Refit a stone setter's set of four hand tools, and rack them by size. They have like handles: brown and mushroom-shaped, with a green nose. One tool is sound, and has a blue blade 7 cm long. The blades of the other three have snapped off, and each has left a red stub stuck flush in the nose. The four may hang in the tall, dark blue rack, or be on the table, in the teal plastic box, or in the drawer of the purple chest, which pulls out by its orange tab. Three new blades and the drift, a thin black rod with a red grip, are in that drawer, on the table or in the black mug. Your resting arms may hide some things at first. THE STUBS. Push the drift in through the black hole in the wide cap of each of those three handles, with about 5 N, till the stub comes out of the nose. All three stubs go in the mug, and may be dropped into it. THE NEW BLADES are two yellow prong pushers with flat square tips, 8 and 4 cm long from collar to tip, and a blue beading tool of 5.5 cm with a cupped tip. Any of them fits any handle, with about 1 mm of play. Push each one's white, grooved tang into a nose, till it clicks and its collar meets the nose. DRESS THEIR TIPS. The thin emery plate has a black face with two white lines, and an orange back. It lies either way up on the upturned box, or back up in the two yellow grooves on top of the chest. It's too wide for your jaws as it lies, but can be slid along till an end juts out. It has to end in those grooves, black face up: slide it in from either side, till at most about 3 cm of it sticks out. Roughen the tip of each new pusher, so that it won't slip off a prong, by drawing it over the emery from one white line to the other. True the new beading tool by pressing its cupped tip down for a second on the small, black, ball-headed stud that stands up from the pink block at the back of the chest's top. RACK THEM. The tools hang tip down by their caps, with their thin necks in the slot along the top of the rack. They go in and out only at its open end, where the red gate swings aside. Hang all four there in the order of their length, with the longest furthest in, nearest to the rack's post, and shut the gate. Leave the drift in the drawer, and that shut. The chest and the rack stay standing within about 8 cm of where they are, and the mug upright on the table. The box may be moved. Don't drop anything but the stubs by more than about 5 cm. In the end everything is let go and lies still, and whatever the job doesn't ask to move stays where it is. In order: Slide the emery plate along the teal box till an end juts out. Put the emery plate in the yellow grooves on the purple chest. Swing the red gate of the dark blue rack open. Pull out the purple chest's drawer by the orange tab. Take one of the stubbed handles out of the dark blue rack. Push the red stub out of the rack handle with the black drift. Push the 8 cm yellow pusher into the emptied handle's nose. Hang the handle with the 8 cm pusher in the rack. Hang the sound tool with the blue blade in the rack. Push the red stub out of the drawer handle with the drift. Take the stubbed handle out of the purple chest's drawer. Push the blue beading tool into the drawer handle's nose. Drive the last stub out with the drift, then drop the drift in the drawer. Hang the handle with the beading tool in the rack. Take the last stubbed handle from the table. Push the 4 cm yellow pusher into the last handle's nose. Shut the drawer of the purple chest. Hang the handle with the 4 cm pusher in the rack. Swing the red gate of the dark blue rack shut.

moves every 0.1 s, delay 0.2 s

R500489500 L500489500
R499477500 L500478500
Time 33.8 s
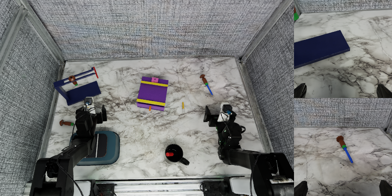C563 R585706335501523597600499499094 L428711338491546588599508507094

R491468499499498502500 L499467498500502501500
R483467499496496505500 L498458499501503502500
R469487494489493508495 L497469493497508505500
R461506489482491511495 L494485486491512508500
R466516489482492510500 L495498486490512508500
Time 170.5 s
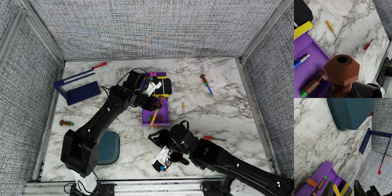C563 R502689292426560530445420524027 L512690332574567504557441442021

L521467550531500485490
L520465548533500485490
L519463547534500485490
L517465544534500485490
L515468541533500486490
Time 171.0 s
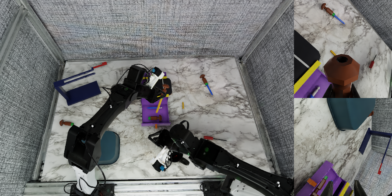C563 R502689292426560530445420524027 L518684346582553521549453427021

L512470537533500486490
L511470534533499486490
L509470530534499486490
L508469528534499486490
L507469526535499485490
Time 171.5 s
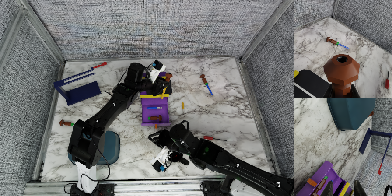C563 R502689292426560530445420524027 L522680358588533533543471415021

L505468524535498485490
L503477517528498488490
L501482510521498491490
L500486506515498493490
L499488505512498495490
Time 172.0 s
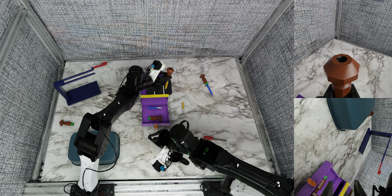C563 R502689292426560530445420524027 L525679365591513539541490409021

L499492505510498495490
L499495504509498496490
L498497504508498496490
L498497504507498497490
L498493504507497497490
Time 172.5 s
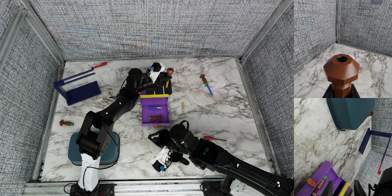C563 R502689292426560530445420524027 L525681365591509539540494409021

L498491504507497497490
L498489504507497497490
L498488504507497497490
L498489504506497497490
L499489504506497497490
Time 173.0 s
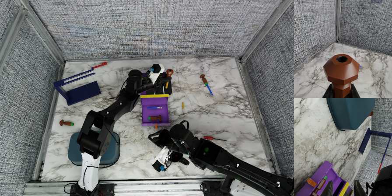C563 R502689292426560530445420524027 L525682365592509539540495408021

L499490504505498497490
L499493503504498498490
L499496503502498499490
L499498502
hold
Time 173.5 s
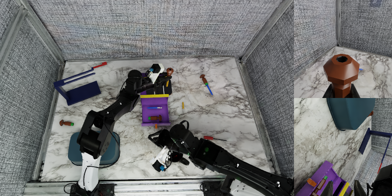C563 R502689292426560530445420524027 L525679366591504541541499409021

hold
hold
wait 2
L499508499
L498516499
L499522500
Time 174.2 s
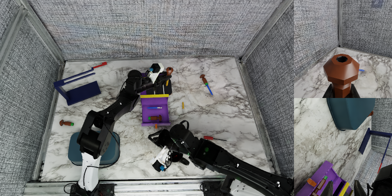C563 R502689292426560530445420524027 L524680366591504542542499409021

L499524501
L499515501
L499508500
L499508500
L499508501
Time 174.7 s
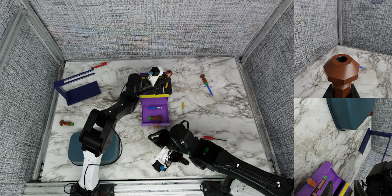C563 R502689292426560530445420524027 L524685366591503542542500409021

L499508501
L499508501
L499508501
L500508500
L493507500
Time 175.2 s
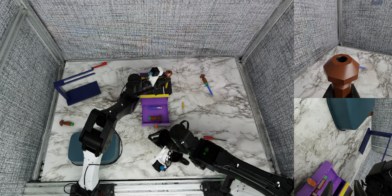C563 R502689292426560530445420524027 L524685366591503542542500409021

L487507500
L482507499
L479507499497500501490
L477508499496500502490
L475508499495499502490
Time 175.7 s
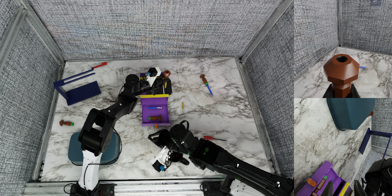C563 R502689292426560530445420524027 L521685366591500541541502409021

L475508499494499503490
L476508498494500503490
L478508498494500503490
L478508497494500503490
L484508497494500503490
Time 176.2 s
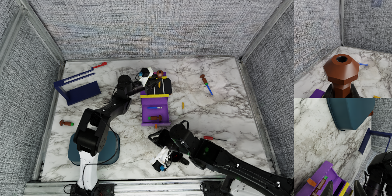C563 R502689292426560530445420524027 L512685366591500542542503409021

L485508497494500503490
L487508497494501502490
L486508496494500502490
L488508497494500502490
L490506497494500502490
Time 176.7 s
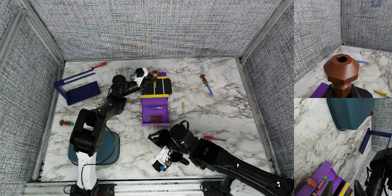C563 R502689292426560530445420524027 L507685366591500541541503409021

L491504498493500503490
L490502497493500503490
L489500497494500502490
L492500497495500502490
L495500497495500502490
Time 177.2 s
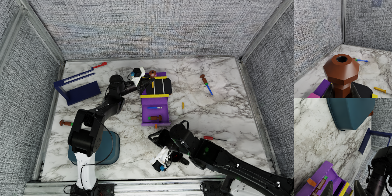C563 R502689292426560530445420524027 L504685366591501542542502409021

L497500497495500502490
L498500497495500502490
L497500497496500502490
L498500497496500501490
L498500497497500501490
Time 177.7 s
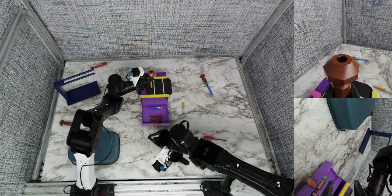C563 R502689292426560530445420524027 L503685366591502542542501409021

L498500498
hold
hold
hold
hold
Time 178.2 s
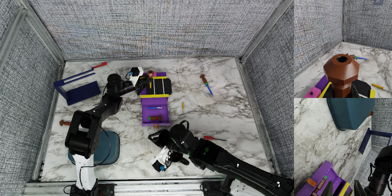C563 R502689292426560530445420524027 L502685366591504542542499409021

L501492500
L501485500
L501485500
L501486500
L501485501503500499490
L502485501504500499490
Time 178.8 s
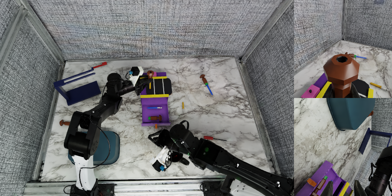C563 R502689292426560530445420524027 L502685365590507542542496410021

L502486501504500499490
L502485502505500499490
L502486502505500499490
L502486502505500499490
L502486501505500498490
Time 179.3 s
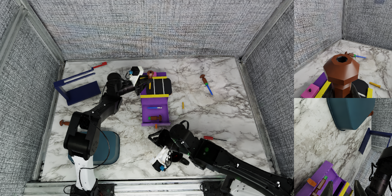C563 R502689292426560530445420524027 L502685365590507542542495410021

L501487501505500498490
L501488500505501499490
L501488500505501499490
L501490500504501499490
L501493499503500499490
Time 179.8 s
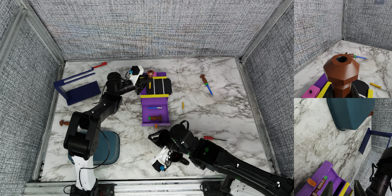C563 R502689292426560530445420524027 L502683366590506542542497409021

L501496499
L501498499
hold
L500502500
L500503500
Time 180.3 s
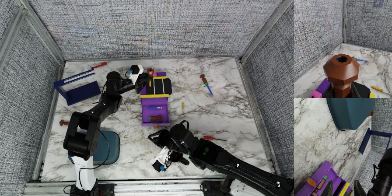C563 R502689292426560530445420524027 L502681366591504542542499409021

L500503500
L500503500
L500503499
L500503500
L499503500
L499502500
R509503508497507502500 L497488500499499500490
R519505517493513503500 L495473501499497500490
R521505518493514503500 L495469501499497500490
R524502522492516505500 L482476507499489500490
R526500523491518507500 L470491515498482500490
R531503527489521507500 L458506520496475500490
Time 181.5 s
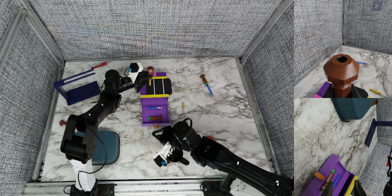C563 R507692297430562536449422536027 L502672365590502544544501410021

R532503528488522508500 L452515522495472500490
R530503526488521508500 L451514523496471499490
R530504525487521509500 L452509522499471499490
R530505525487520509500 L451506521501471498490
R530508525486520509500 L450506521501471498490
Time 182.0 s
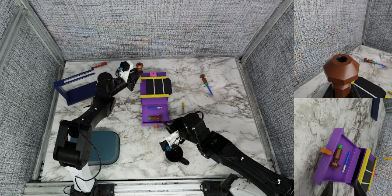C563 R521695311439563548469426560027 L486675370573506568569499427021

R529511524486520508500 L449510521501471498490
R527511524486520508500 L449513520501470498490
R516505515490513506500 L462510514501478499490
R516502517490513507500 L462514514501478499490
R518499520490515507500 L460520515501477498490
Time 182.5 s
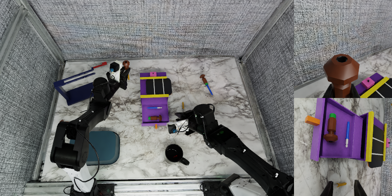C563 R535700322450568554494435576027 L471679376547505588588500453021

R515498518492512507500 L465522513500481499490
R517500519491514506505 L462531514498479499490
R519502519490514506505 L460537515497478499490
R516500518491513506500 L465536512497481499490
R519501519491514506500 L462538512497479498490
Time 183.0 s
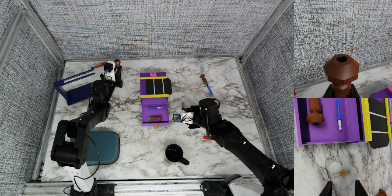C563 R543703329457571556513443581032 L460681380526501597597501474021

R519502519490515507500 L459538513498478498490
R517501518491513506500 L464533511499480498490
R520502520490515506500 L460533509499481498490
R522503521489516507500 L457528508500481498490
R517502517491513505500 L464521506501485499490
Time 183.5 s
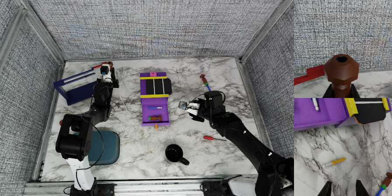C563 R552705337465575556532453582032 L449692383504504600600501496021

R520504518490515506500 L465517500500489499490
R522505520489517506500 L467512494501494499490
R528506526488520507500 L475510494501497499490
R534507528487522507500 L484512495
R534508526486523507500 L495509498
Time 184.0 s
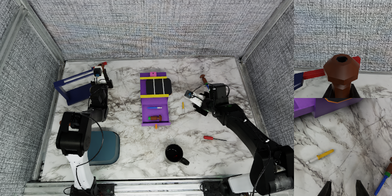C563 R561707347472579555552465578032 L436695383492503600600500508021

R533508525485523507500 L495509498
R532509524485523507500 L495510498
R532510523484523506500 L494510498
R533511521484523506500 L495510499
R533512520484524506500 L495510500
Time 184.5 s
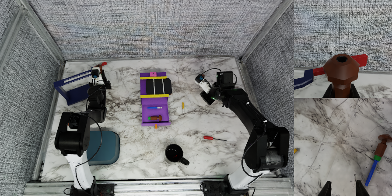C563 R575710360481585549576480563032 L436695382492501600600500508021

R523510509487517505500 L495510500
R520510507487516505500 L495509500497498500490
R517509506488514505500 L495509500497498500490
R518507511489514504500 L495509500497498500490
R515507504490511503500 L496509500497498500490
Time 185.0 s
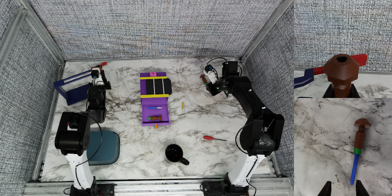C563 R585713369487590542589492545032 L436695382493500600600500507021

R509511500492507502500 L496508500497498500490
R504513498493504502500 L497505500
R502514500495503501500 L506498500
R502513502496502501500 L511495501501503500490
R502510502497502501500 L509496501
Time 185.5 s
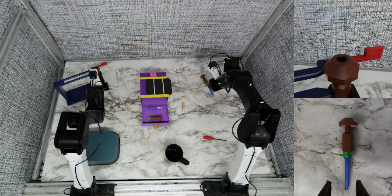C563 R588717372488592537593497536032 L432698382489504599599499511021

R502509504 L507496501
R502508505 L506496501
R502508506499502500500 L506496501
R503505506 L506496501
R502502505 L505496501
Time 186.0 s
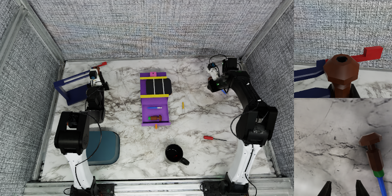C563 R588721372488593535594499535032 L432698382489504599599499511021

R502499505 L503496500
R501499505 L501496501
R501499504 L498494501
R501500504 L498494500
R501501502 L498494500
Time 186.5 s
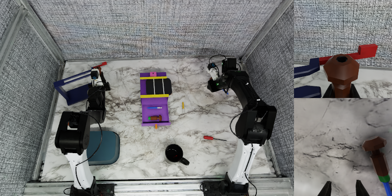C563 R589721373489593535594498534032 L434699382490505599599500510021

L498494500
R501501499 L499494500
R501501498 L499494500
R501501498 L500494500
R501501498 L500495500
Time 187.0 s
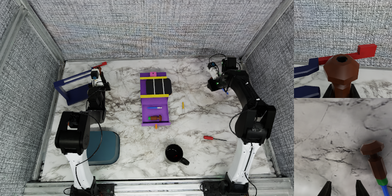C563 R589721374489593536594498533032 L434699382490505599600500510021

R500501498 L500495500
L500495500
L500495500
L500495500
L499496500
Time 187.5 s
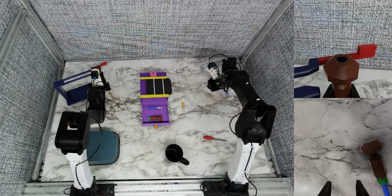C563 R589721374489593535594499533032 L434699382490504599600500510021

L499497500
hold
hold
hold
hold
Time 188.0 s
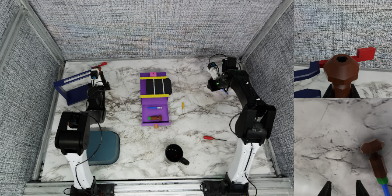C563 R589721374489593535594499533032 L434697382490503599600499510021

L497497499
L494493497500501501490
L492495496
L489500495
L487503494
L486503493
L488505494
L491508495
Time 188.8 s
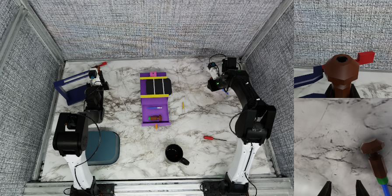C563 R589721374489593535594499533032 L432696381493503600600499507021

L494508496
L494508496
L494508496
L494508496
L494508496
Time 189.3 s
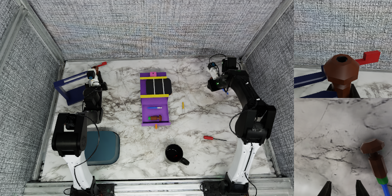C563 R589721374489593535594499533032 L431696381493502600600499507021

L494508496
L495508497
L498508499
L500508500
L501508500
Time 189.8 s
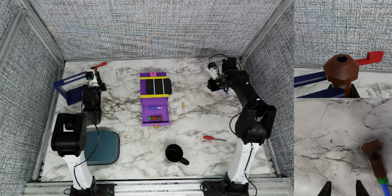C563 R589721374489593535594499533032 L430696380492501600600499508021

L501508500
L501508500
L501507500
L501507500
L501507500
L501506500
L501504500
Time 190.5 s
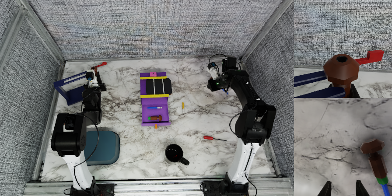C563 R589721374489593535594499533032 L430696380492502600600500508021

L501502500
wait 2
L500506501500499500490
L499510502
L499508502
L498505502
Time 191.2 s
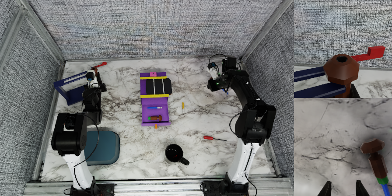C563 R589721374489593535594499533032 L430698380492502600600500508021

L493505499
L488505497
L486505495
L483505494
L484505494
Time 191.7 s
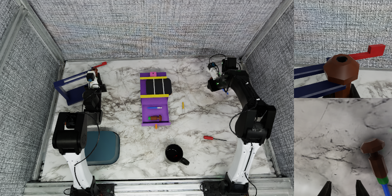C563 R589721374489593535594499533032 L429698380492500600600500508021

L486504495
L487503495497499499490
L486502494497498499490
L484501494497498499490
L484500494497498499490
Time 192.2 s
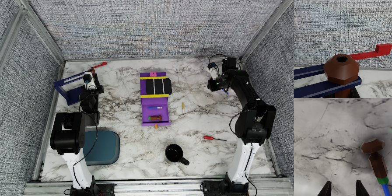C563 R589721374489593535594499533032 L426698378493499600600500507021

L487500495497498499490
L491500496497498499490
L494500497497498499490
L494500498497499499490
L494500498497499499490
